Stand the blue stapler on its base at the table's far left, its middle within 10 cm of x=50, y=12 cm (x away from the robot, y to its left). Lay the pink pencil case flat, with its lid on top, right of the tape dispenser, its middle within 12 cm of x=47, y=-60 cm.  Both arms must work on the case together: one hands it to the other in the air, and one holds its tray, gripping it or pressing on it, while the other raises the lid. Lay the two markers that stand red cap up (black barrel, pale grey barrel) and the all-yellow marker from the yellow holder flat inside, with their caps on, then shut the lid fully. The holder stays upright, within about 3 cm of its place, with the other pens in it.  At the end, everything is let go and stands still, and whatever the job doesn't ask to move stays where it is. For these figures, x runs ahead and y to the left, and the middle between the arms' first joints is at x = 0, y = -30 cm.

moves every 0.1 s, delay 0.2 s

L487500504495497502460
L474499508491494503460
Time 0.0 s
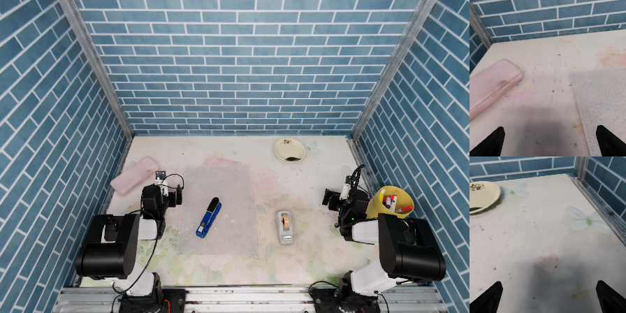C551 R605707377519547586598501479094 L432703381495541591600509501094

L465497513487492505460
L460493515486491506460
L460497512484491506460
L460503508482491506474
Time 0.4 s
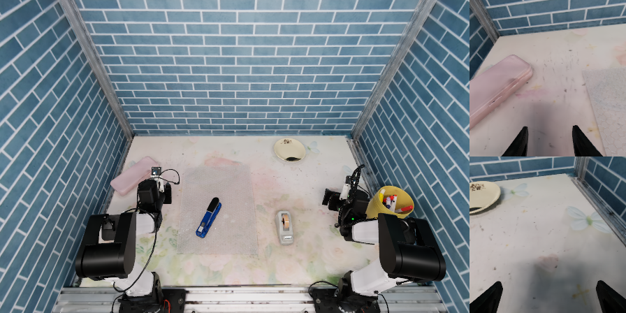C551 R605707377519547586598501479094 L425702384489548587599511506036

L459508506480491506492
L459511505478491506500
L459509505478491506500
L459507505479491506500
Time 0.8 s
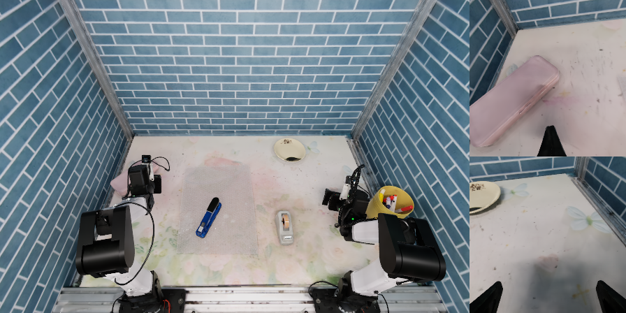C551 R605707377519547586598501479094 L414700389479556580598517514000

L459507504479491506500
L459507502479491506500
L459507502479490506500
L459506502479490507500
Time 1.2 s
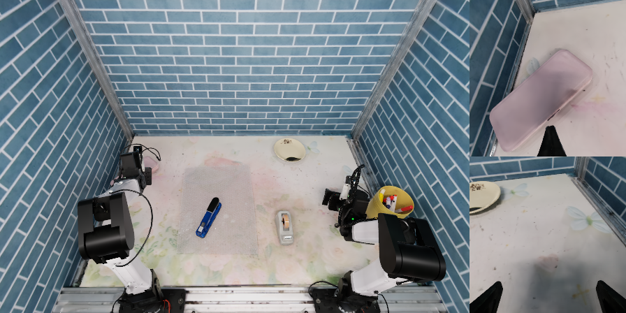C551 R605707377519547586598501479094 L400700395468569565595526520000

L461505501480491506500
L465505498482492505500
L470505495484493504500
L480505493488495503500
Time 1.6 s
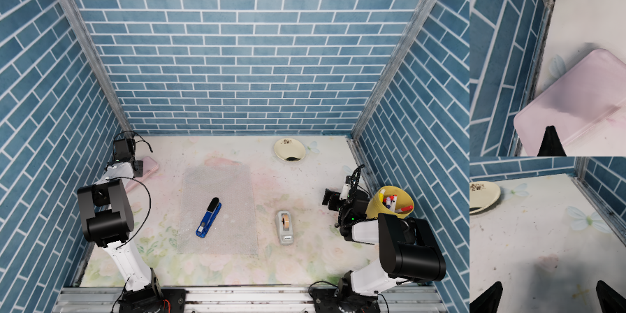C551 R605707377519547586598501479094 L388700399458576550591535523000

L484505494489496503500
L486504496490496503500
L484501499492496503500
L484501499493496503500
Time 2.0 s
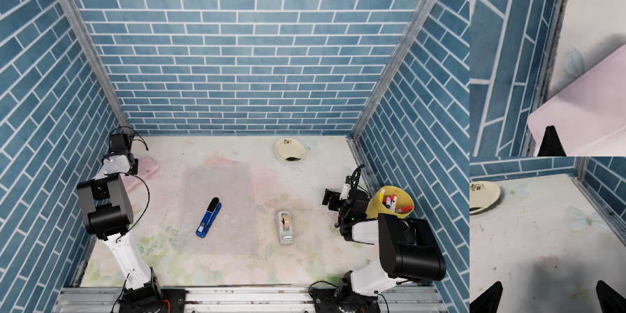C551 R605707377519547586598501479094 L382701399454579540589540524000

L485501497493496502500
L486501498493496502500
L486501498493497502500
L488502497494497502500
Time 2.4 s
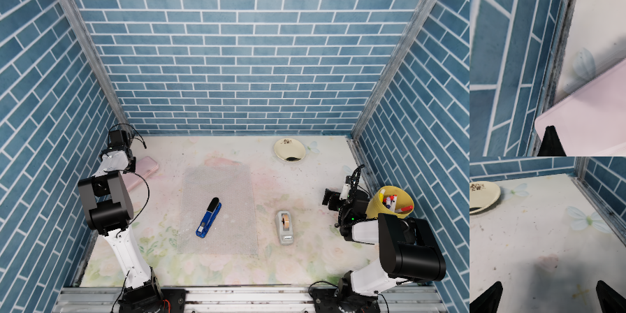C551 R605707377519547586598501479094 L379701400451580535587543524000

L490502496495498502500
L493503496496498501500
L494502497497499501500
L494501498497499501500
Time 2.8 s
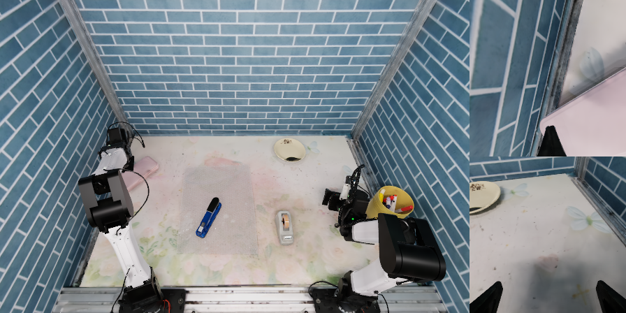C551 R605707377519547586598501479094 L377701401450581531586544524000

L494501498
L494500498
L495501498
L497501498
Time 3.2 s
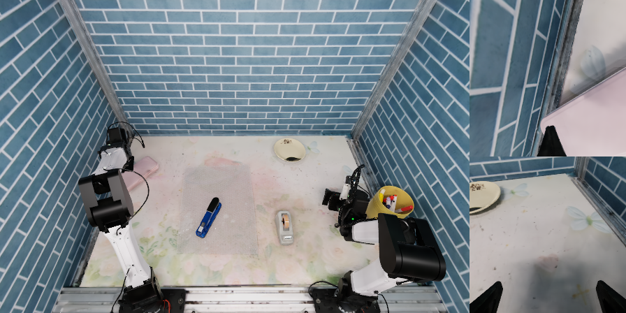C551 R605707377519547586598501479094 L376701400449581530586545524000

hold
hold
hold
hold
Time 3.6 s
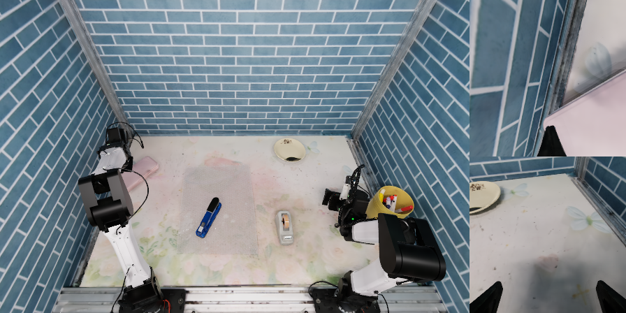C551 R605707377519547586598501479094 L375701400449581528586546524000

hold
L491508507
L482517514
L475525518
L473528519
L481527516
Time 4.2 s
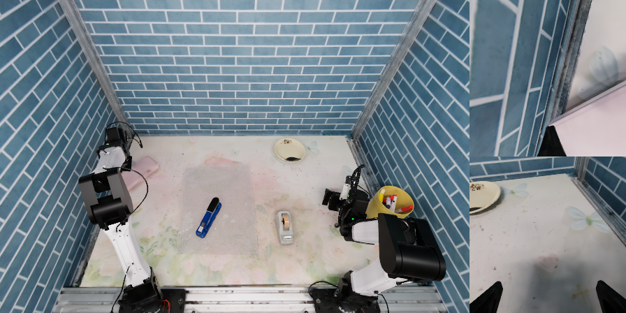C551 R605707377519547586598501479094 L372704402448581527585546524000

L489524515504502500500
L502519506504502500500
L511516499504502500500
L521512488503501499500
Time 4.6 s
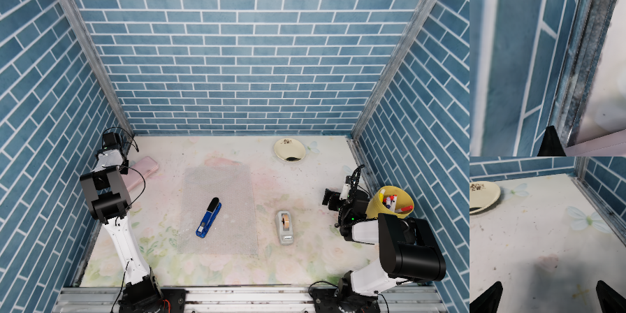C551 R605707377519547586598501479094 L365714405448582525585547524000

L528503482504501499500
L500500500500500500500
L500500500500500500500
L495503511
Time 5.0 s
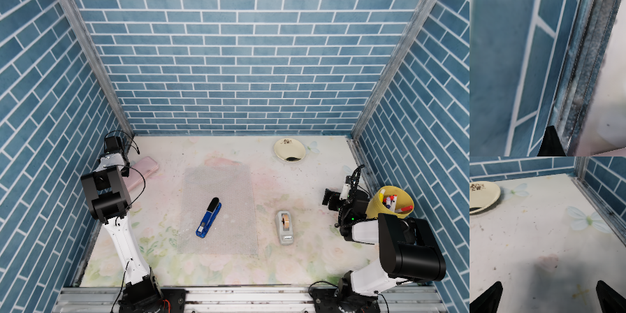C551 R605707377519547586598501479094 L366716403446580526584549525000

L503507499
L504506497
L504506497
L504506497
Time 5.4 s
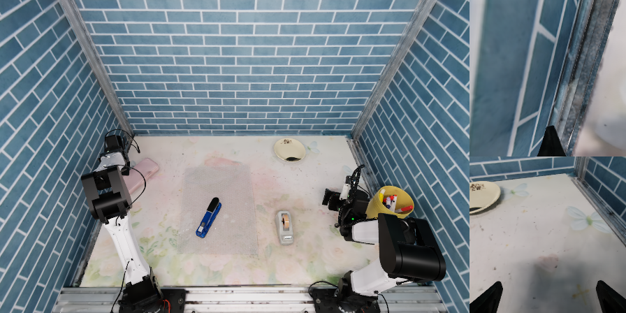C551 R605707377519547586598501479094 L365716405445579527584549525000

L504505497
L504506497
L504505498
L503504499
L502501500
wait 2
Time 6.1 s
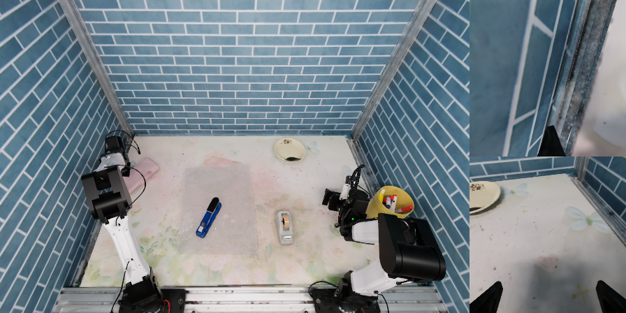C551 R605707377519547586598501479094 L365717405446580526584549524000

hold
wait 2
L506499497501500499500
L512498493502501499500
L517496489503501498500
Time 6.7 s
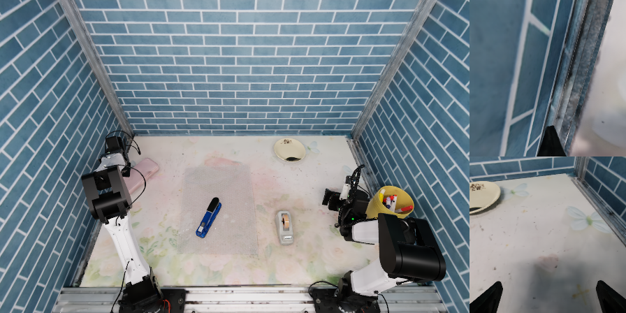C551 R605707377519547586598501479094 L366718404447581526584548524000

L522494484502501498500
L527494483502500498500
L530494481502500498500
L532494481502499498500
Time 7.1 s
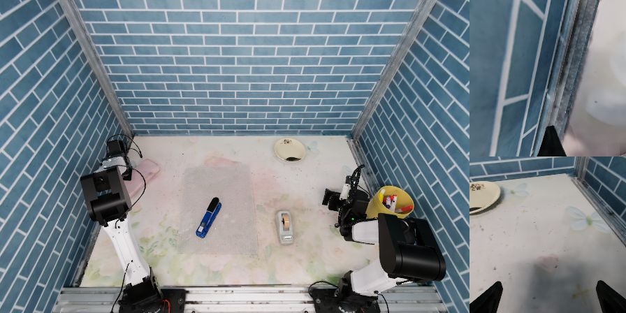C551 R605707377519547586598501479094 L369718400447580527584548524000

L532495482502499498500
L529493485502499498500
L527490486502499499500
L518476490503499499500
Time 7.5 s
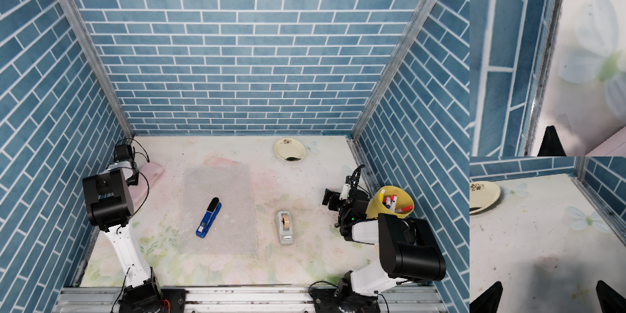C551 R605707377519547586598501479094 L378717394448581528585548523000

L511462494503499498500
L507459491506504494500
L507458488511509491500
L510464485514515488500
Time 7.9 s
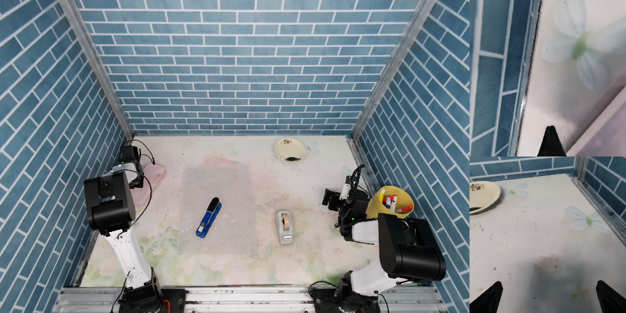C551 R605707377519547586598501479094 L385715390450582527587546520000

L509475482514518486500
L511481487515520486500
L514482491516522486500
L516480493518523486500
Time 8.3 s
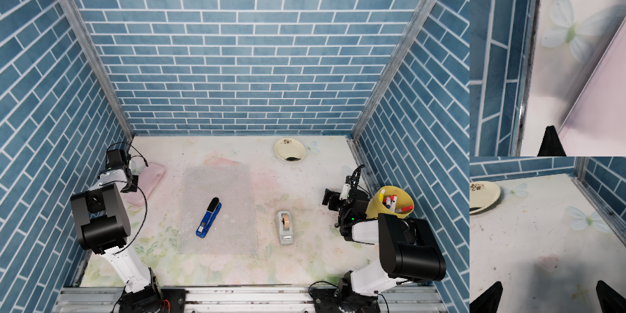C551 R605707377519547586598501479094 L387708382465585538594532514000

L516477494519524486500
L515476495519523487500
L515477496517521489500
L515478498516519491500
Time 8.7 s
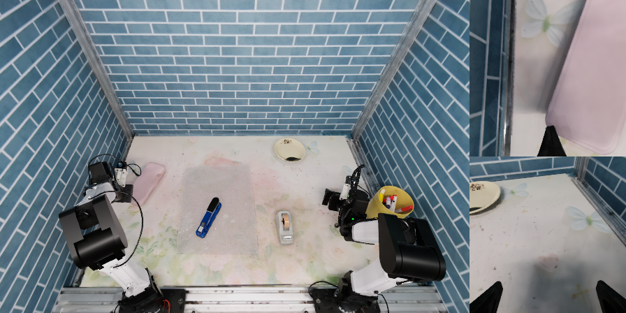C551 R605707377519547586598501479094 L390708375484586549599517502000

L513480501513514494500
L511481501511512495500
L510482500510511496500
L508482497510510496500
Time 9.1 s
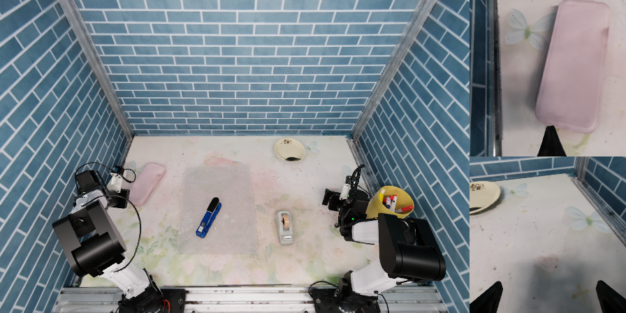C551 R605707377519547586598501479094 L392706372504580560599504487000

L508484494509510495500
L509484494509510495500
L509485495508509495500
L509486498507507497500
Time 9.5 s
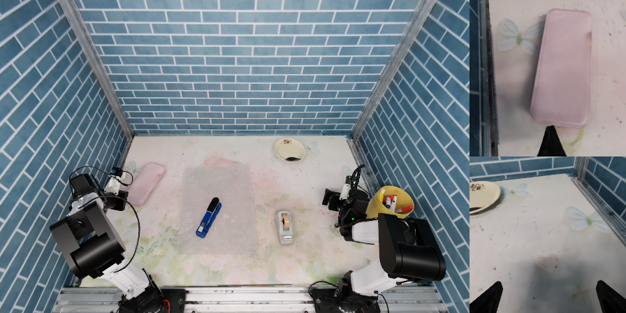C551 R605707377519547586598501479094 L393705370512576564598501480000

L507487499505505498500
L506488500504503499500
L504488501504502500500
L503488501504502500500
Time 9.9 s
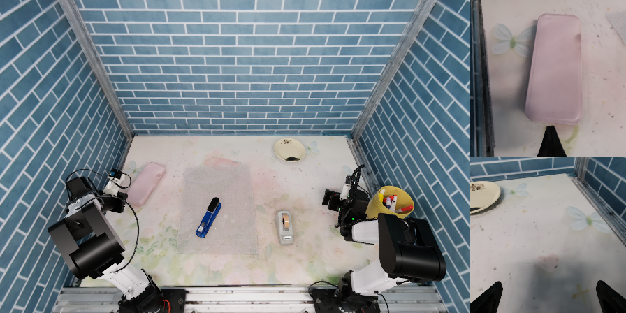C551 R605707377519547586598501479094 L395704369518574565597498475000

L503488501504502500500
L502489501504502500500
L501492500
L500496500
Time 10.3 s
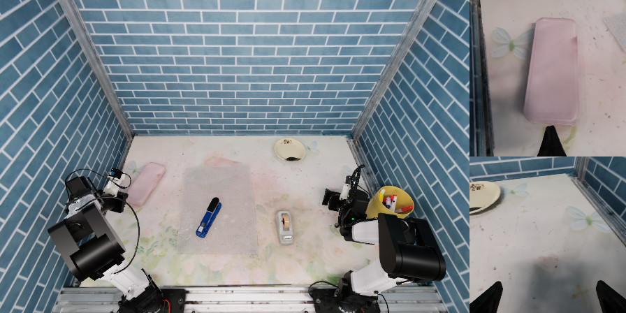C551 R605707377519547586598501479094 L395703369519573566597498474000

hold
hold
hold
hold
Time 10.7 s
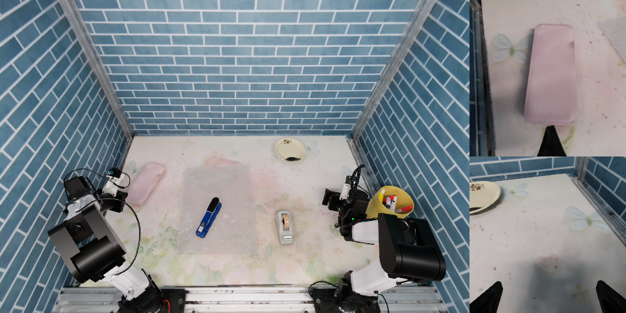C551 R605707377519547586598501479094 L396701369520571567596499473000

L499505499500500500540
L498509497500501500540
L498513495500502500540
L498516495500503500540
L499518496500504500540
L499521497500505500528
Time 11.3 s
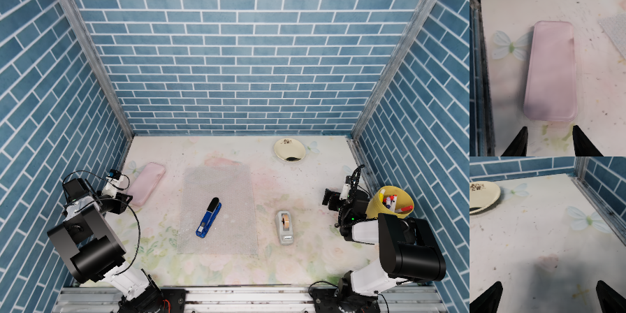C551 R605707377519547586598501479094 L395702368520571567596499473056

L499526497499505500512
L499529497499504500500
L501532501500503500500
L502534505
